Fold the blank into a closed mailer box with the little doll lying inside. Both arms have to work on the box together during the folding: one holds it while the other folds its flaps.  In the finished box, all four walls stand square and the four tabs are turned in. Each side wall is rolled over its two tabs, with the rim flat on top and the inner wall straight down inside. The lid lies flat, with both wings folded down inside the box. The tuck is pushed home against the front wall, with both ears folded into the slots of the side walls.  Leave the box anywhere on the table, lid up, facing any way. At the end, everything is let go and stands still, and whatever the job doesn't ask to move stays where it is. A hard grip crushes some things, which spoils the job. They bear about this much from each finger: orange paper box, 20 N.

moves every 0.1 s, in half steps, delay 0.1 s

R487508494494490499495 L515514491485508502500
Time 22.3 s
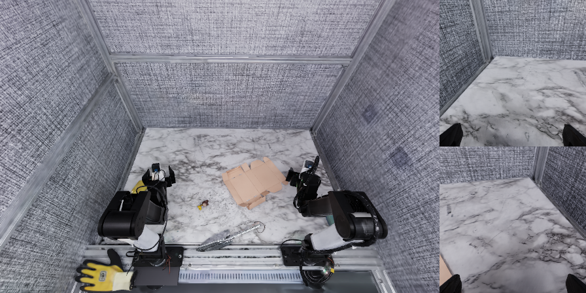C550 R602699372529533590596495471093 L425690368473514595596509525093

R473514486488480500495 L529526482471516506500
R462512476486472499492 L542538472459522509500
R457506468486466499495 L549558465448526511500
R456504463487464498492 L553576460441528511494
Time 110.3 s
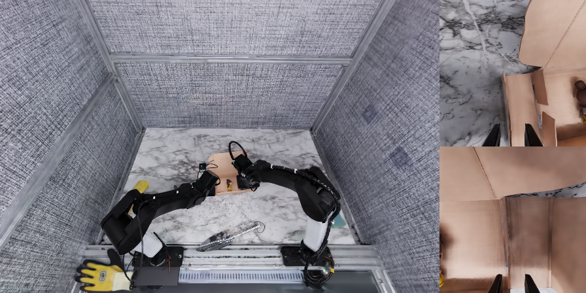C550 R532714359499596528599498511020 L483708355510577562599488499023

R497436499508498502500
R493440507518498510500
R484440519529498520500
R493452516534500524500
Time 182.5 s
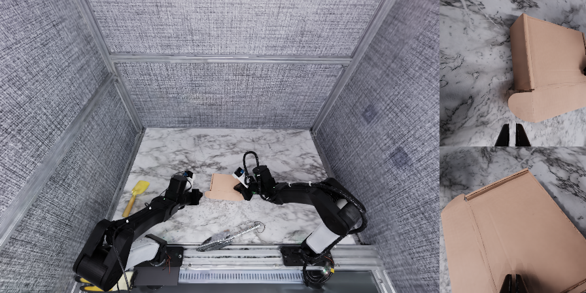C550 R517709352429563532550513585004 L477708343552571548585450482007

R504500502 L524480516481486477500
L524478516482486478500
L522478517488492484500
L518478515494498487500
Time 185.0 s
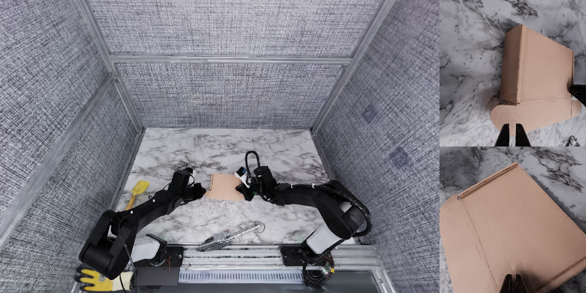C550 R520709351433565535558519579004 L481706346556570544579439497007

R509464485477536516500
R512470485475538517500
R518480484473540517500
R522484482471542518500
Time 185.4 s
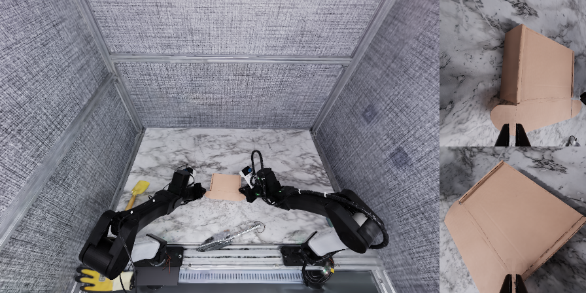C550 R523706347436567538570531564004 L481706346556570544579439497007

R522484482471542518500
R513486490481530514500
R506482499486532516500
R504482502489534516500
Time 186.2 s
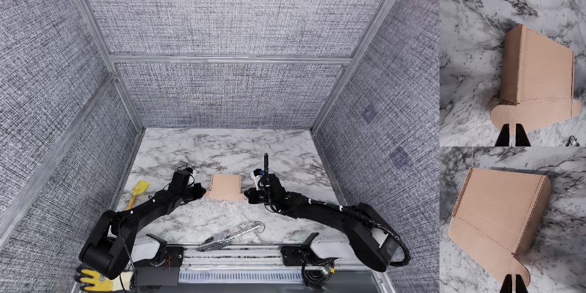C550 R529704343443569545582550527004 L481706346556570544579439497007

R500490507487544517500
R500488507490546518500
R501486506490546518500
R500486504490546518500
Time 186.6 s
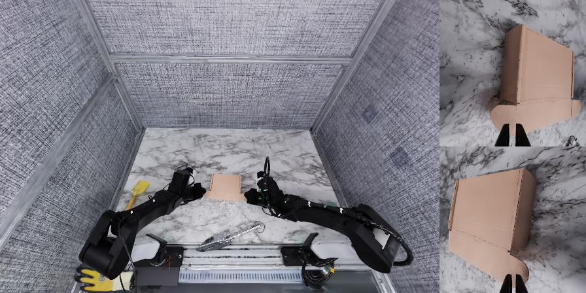C550 R529705342449570550583556506004 L481706346556570544579439497007

R497484507493532516500
R490482506497518511500
R489480509502510508500
R486478508507504507500
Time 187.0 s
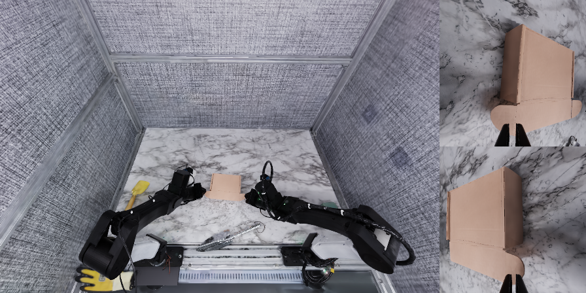C550 R530706340454572553581558491004 L481706346556570544579439497007

R486476511507504507500
R485476514507502507500
R485476514509502506500
R485474514509500506500
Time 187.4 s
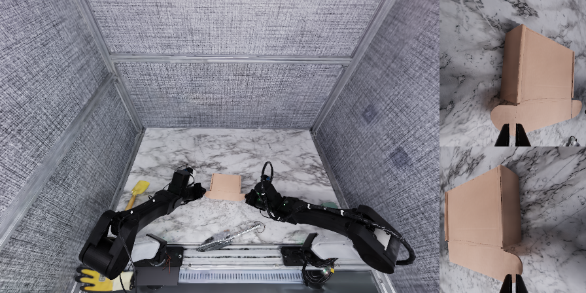C550 R530706340455572553580558489004 L481706346556570544579439497007

R484476512509500506500
R485476514507500507500
R486478511507500507500
R491484508506500506500
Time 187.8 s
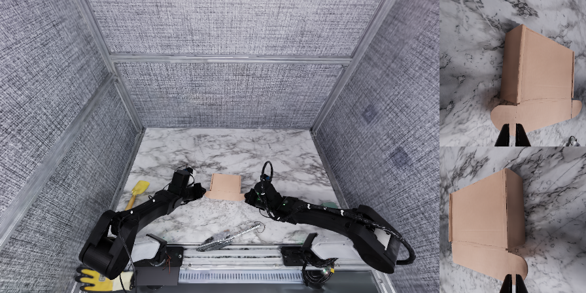C550 R529705341454570554580560490004 L481706346556570544579439497007

R496492505
hold
hold
hold
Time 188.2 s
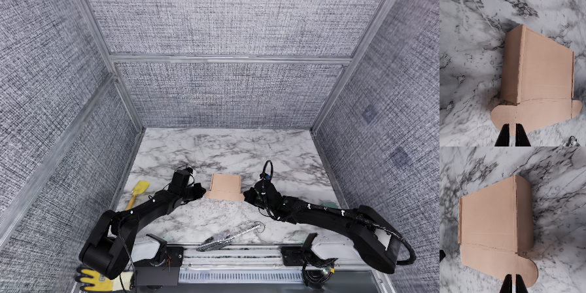C550 R528703342453568556578562491004 L481706346556570544579439497007

R501504497
R502504496
R503504498
R503504498
R503504498
R503504498
R503504498
R497506502501500502500 L502502503504506500500
R491506505502500503500 L507506507508512498500
R494520506 L505516509508510498500
R499538503 L502522508505504497500
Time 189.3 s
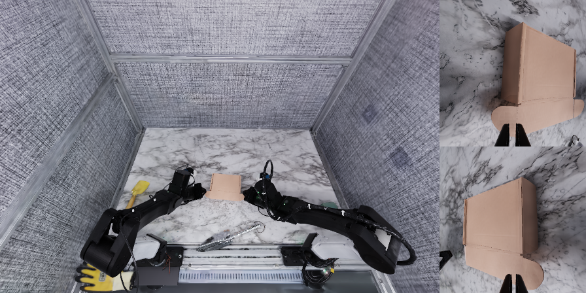C550 R527702343451566557577564493004 L481707346556571543580440495007

R506552499 L502522503
R508550498 L501524497501502497500
R504540500 L502524496
R500534500499500498500 L504522495
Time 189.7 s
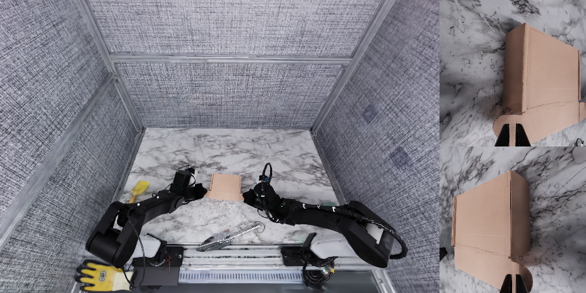C550 R527708342452567557577563492004 L482710348557570544579439494007

R500534500497500495500 L502526492501500502500
R503538498495502491500 L501530490500500504500
R510542496493502481500 L495534489498498513500
R512542493491502475500 L492536486498496520500
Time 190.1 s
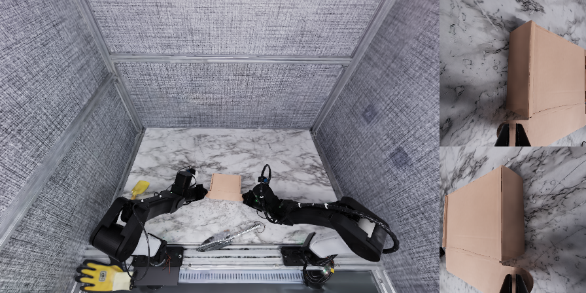C550 R527711343453568557578562492004 L482712348556571544580441493007

R510534494493502476500 L490530487497496518500
R505526497493502474500 L491526489498496523500
R502524499493502469500 L494526490497496525500
R497520499494500475500 L500516493498498520500
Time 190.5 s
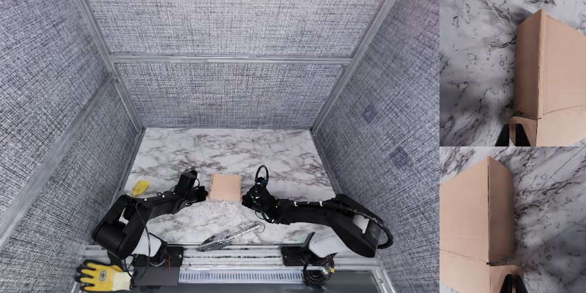C550 R527714342459572556583555490004 L483715347550575544585448494007

R497516499496500482500 L502508496499500514500
R502516499496500486500 L502504496500500507500
R497514499497498488500 L507504496
R497512499496498490500 L504506495
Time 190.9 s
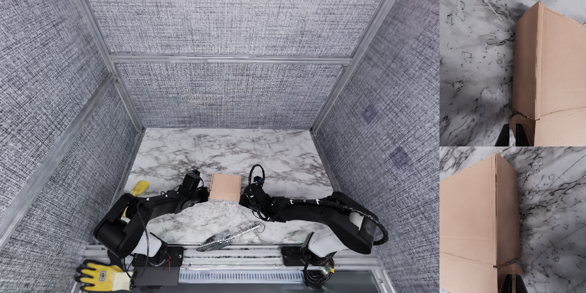C550 R525714343463574555586550490004 L484716347545577544588453492007

R501512497496498490500 L501504497
R503514498496498490500 L498504497
R505516497496498490500 L497504495
R503514498498498492500 L498504497
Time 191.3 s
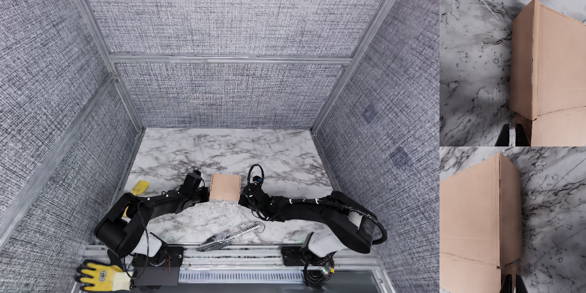C550 R525714343463575555586550490004 L485716347545578544588453492007

R503514498498500492500 L498504497
R503512498498500492500 L498504497
R502508499 L498504497
R502504499
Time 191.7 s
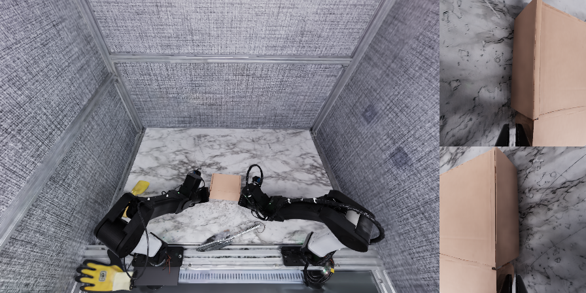C550 R525715343465576554587547490004 L484716346545578544588454492007

hold
hold
hold
hold
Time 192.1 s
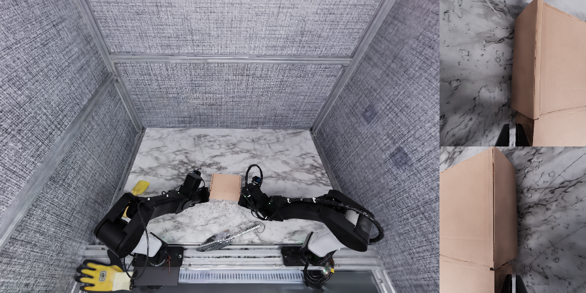C550 R525716342466577554588546490004 L484716346544578544588454493007

R501500502 L497502499500502500500
R503502501501498502500 L496502500500504500500
R515498493496500498500 L488500491495502503500
R527496486493500493500 L481498481490502506500
R525476483491502494500 L481474481491500505500
R516450483 L488446488
R482438502502504508500 L515430512509496495500
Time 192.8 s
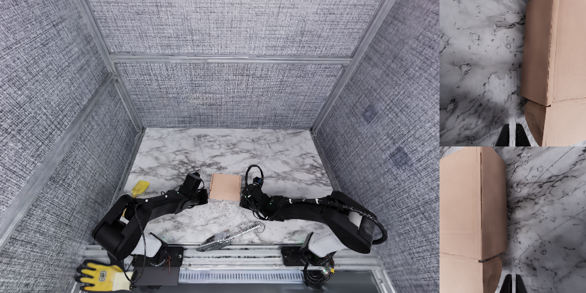C550 R528715340469580552590542489004 L482716343542582540590456495007

R457438515509506515500 L536434527515490491500
R459466509506504510500 L536464516510494494500
R474488504501504506500 L528482507505496497500
R487504501 L516492507503498498500
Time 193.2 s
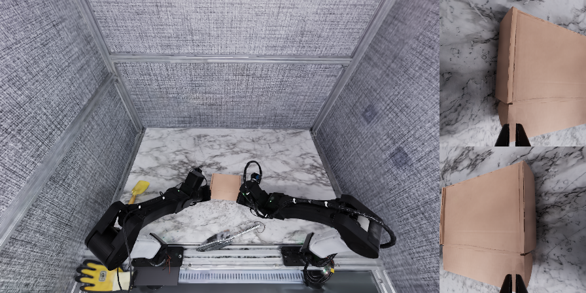C550 R522707342465576555588547491004 L487709344544579544589454494007

R491506501498504501500 L516494507503500498500
R487502501499502503500 L517494504503504498500
R485498502499500503500 L519492505
R488496503 L516488507505502497500
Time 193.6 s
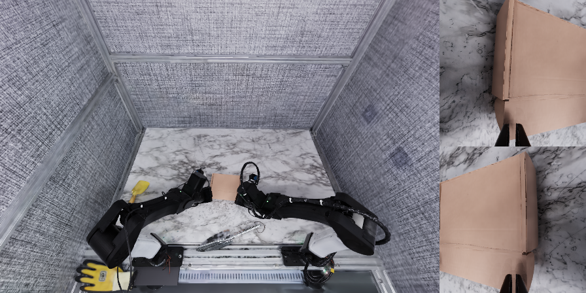C550 R521709341466577554589545491004 L488710343543580542589455494007

R492494502 L513488510505502497500
R494494501 L508486514505500497500
R495494503 L508486514505500497500
R497494502 L508486514505500497500
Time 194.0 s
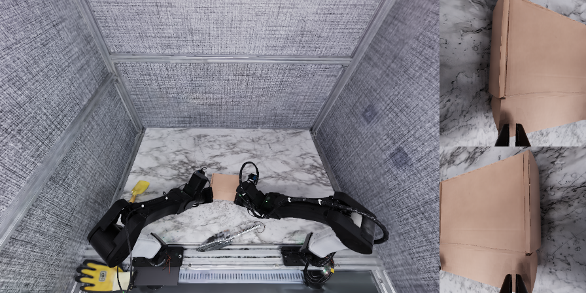C550 R520709341466577554589545491004 L489710343543580541589455493007

R497494502 L507486512505500497500
R497496502 L505488511
R497496502 L502492508
R498496501 L501494506
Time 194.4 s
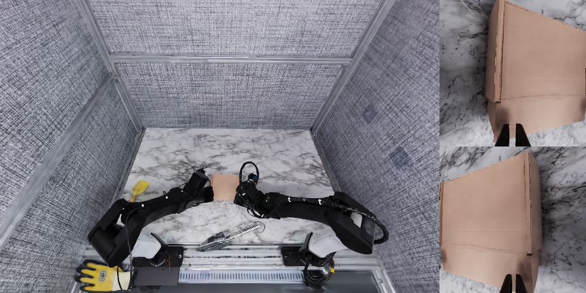C550 R520708341466577554588546490004 L490709344544579542589455492007

L502496503
hold
hold
hold
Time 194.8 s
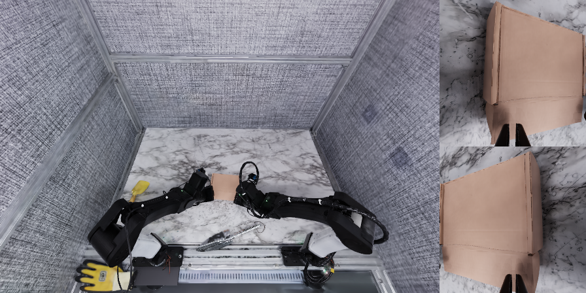C550 R520708341466577554588546490004 L490708344545578543588454492007

hold
R497500502 L501502502
R495502503502500503500 L502502503502500499500
R495508503 L502508503
R497514502 L501512502
R500522500 L498516501
R506530499 L496520498
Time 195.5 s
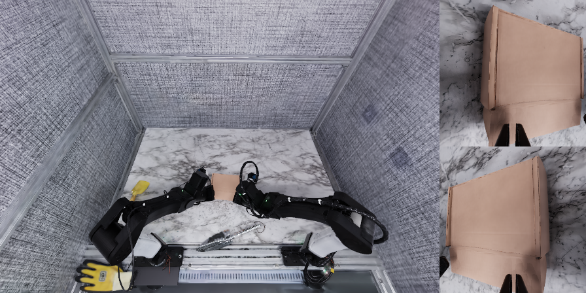C550 R518707342464575555587549491004 L491708345545577544588453491007

R510534496497500495500 L494526494
R514538496496500493500 L490530492
R514536496496500493500 L488534488495500503500
R514530496497500495500 L488528488495500503500
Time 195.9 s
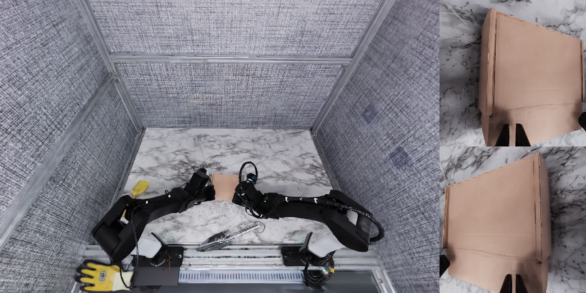C550 R518709343464575555587549491004 L492710346546577545588453491007

R513524494 L488522488
R512522493 L488520488
R512520493 L488520488495500503500
R513522494497500495500 L487520487495500503500
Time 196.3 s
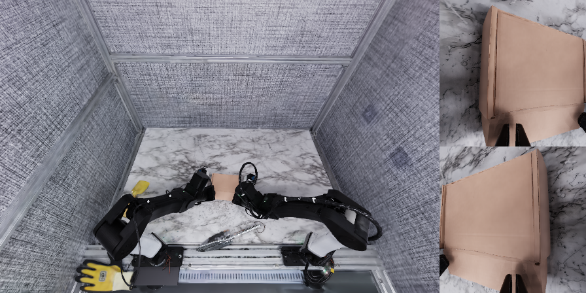C550 R518710343464575555587549491004 L492710346546577545588453491007

R511518495497500495500 L487520487495500503500
R507512496 L488518488495500503500
R503506498 L493510493
L497506495
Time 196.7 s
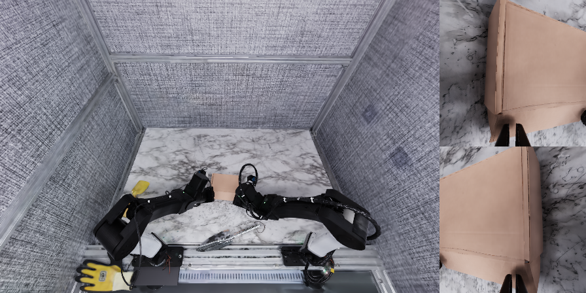C550 R519712342465576554588547491004 L490712345545578544588453492007

L498504497
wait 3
R505498497 L497500495499500503500
R507498493498502497500 L495500489498500504500
R509484492494498494500 L510492496503492501500
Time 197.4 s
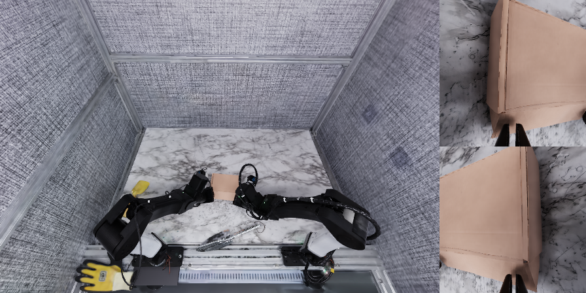C550 R519713342465577554588547490004 L490713345545578544588454492007

R512468493490496492500 L528482507510486496500
R492452514482484497505 L555482501514484496500
R471438537473474505505 L577484499516484495500
R468450559464470506506 L572488495511492495500
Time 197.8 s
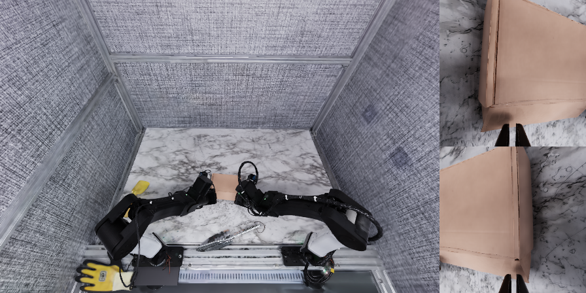C550 R521710343467581549590543489006 L494714343542578546589456493007

R478480560453468501500 L564484501510496494500
R491508524459472495500 L543474509509496492500
R496512517459474495500 L530474514509494492500
R494502520457476496500 L523474514507494493500
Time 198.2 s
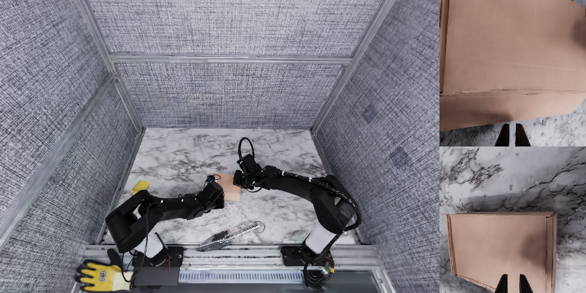C550 R518706358462587533590543489011 L501715340542578546590457491007

R486490534464480499500 L520476513507496493500
R488490550471488499500 L520476513507496493500
R489496540475490497500 L521478511505496492500
R487498529479492496500 L518480510505496492500
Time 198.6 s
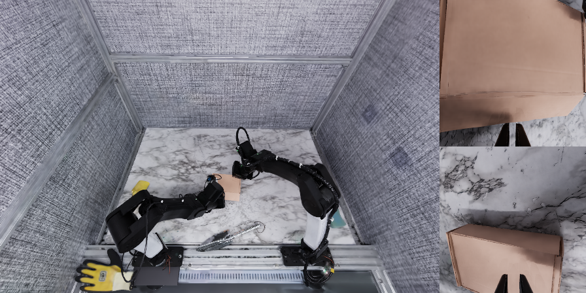C550 R517705368461590519591541489011 L502714341542577548590457491007

R482502520478490495500 L510488508504498495500
R481504512474490492500 L502496503
R472506524478490495500
R474510526485492498500
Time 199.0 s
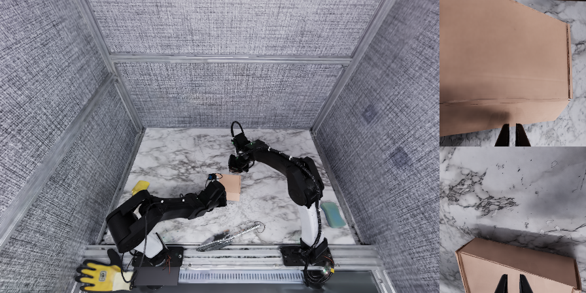C550 R512706376463592511592538489011 L504712342543575550589455492007

R485510509487494498500
R489512502491496501500
R489514502497498502500
R489510505
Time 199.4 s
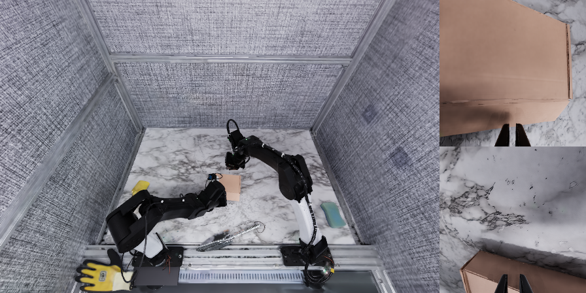C550 R510709380464593507592537490011 L504712342543575550589454492007

R489514502
R490516499
R491518496
R493522493
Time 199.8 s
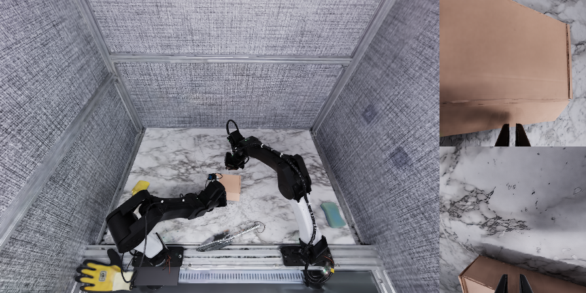C550 R509710381463593508592538490011 L504712342543575550589454492007

R497526488493498500500
R499524484493500500500
R500524481492498498500
R498518482493498500500
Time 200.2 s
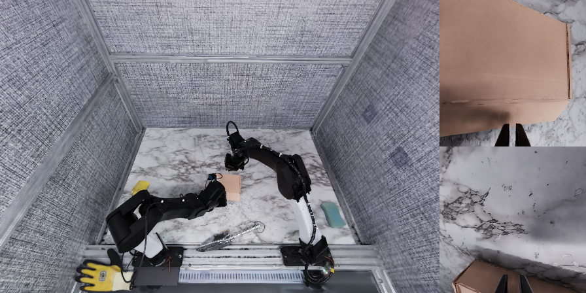C550 R509713380463593507592537490011 L504712342543575550589454492007

R495508489494500501500
R496508490
R495506489
R495508489494498501500
R495508489494498501500
R498508489
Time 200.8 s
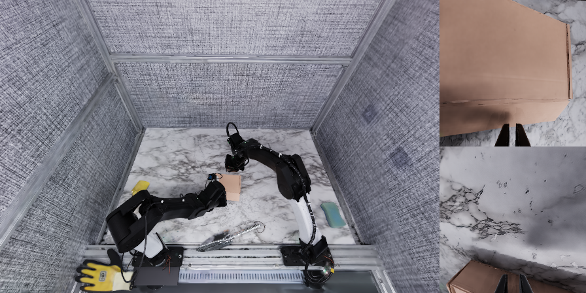C550 R509714380463593506592537490011 L504712342543575550589454492007

R499506491
R500504493
R501502494
R502502496
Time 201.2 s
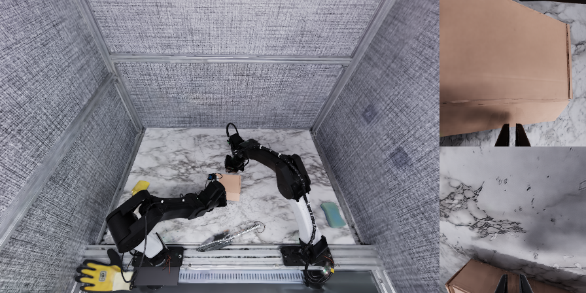C550 R509714379462592505592538490011 L504712342543575550589454492007

R502502496
hold
hold
hold
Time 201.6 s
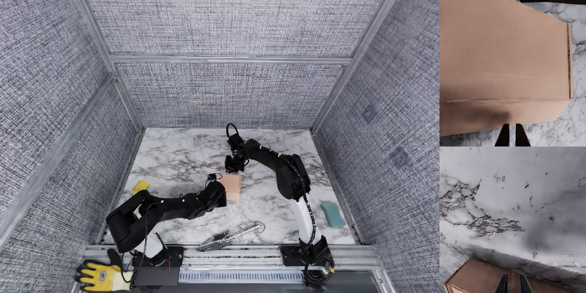C550 R509715378463593504592538489011 L503712342543575550589455492007

hold
R501498497 L504500502
R499496494 L507502507501500497500
R499494491 L509508511
R497490488 L511512514
R495486491 L508516514
R492480498 L506514517
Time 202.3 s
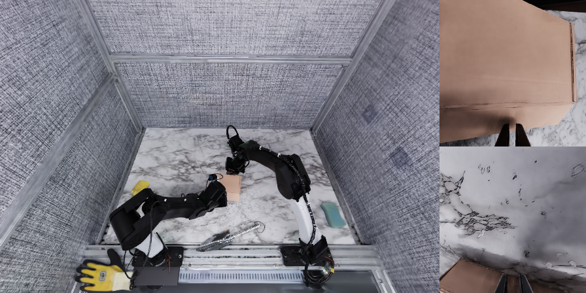C550 R510717376464593501593536488011 L504714342543575550589454491007

R489472505507500503500 L503506517
R489472505507500503500 L502504518
R489472505507500503500 L502504518503500501500
R489472505507500503500 L501506521
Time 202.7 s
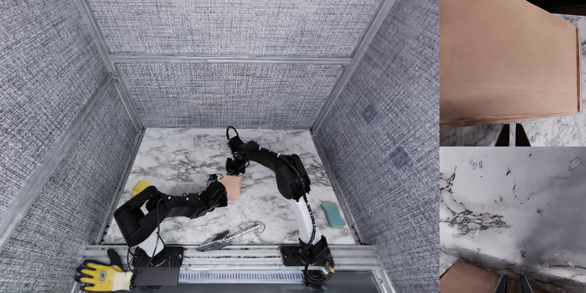C550 R511718376465594501593535488011 L505716343544575549588454492007

R489472505507500503500 L499506522
R490472506507500503500 L501502525
R494472509507500503500 L504496526503500501500
R496476509507500503500 L505494523
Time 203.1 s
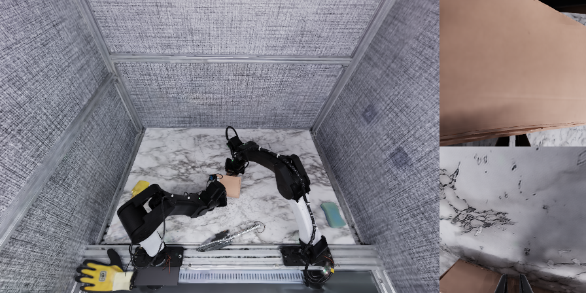C550 R510717375465594501593535489011 L504719344543576549589455492007

R498480508507500503500 L506488522
R501490506 L506488517
R500498504 L506488517
R502506503 L506490517
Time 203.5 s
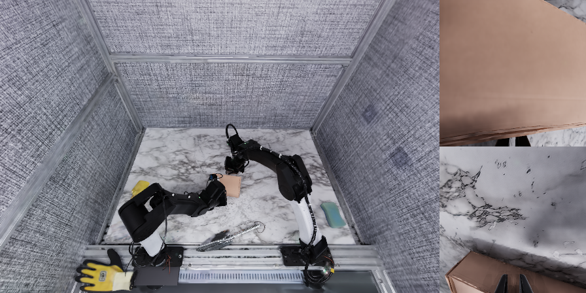C550 R509713376463593504592537490011 L504719345543576549589455492007

R501508502 L506490517
R501508502 L506492513
R501508502 L504494507
R503508498
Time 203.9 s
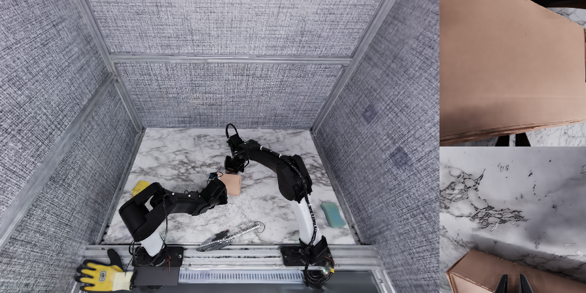C550 R509713377463593505592538490011 L505718347543575550589455491007

R503508498
R505508497
R504508495
R504508495
R505508497496500498500 L498502497
R507506500493500497500 L497502495
R509504506493500497500 L495502489
R507502515 L495502484
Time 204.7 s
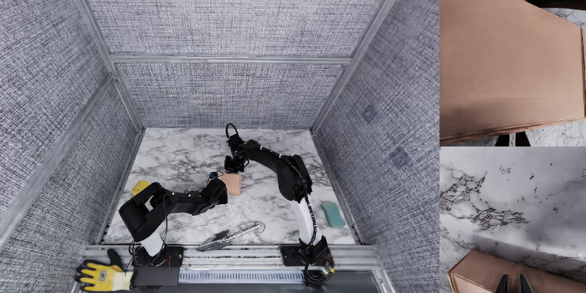C550 R509713377463593505592538490011 L505717347544575550589455491007

R508494514493500497500 L490496480508508505500
R510490508492500495500 L484490477517516508500
R507468507493498497500 L471484471526524512500
R501446513497498499500 L466478472532528513500
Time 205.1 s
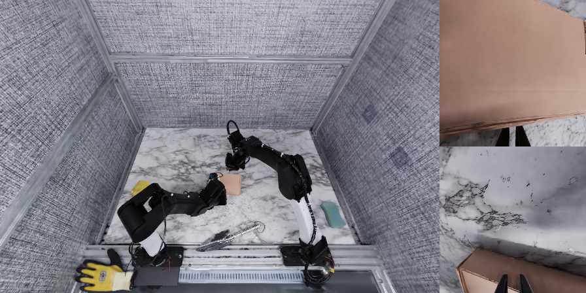C550 R510709379463593505592537488011 L503718345543575550589457487007

R520450502511502510507 L464474473534532514507
R543466485520506518507 L464476473537532515507
R559476471526508524508 L464478473536532516509
R542444495543508535505 L462480472536532516505
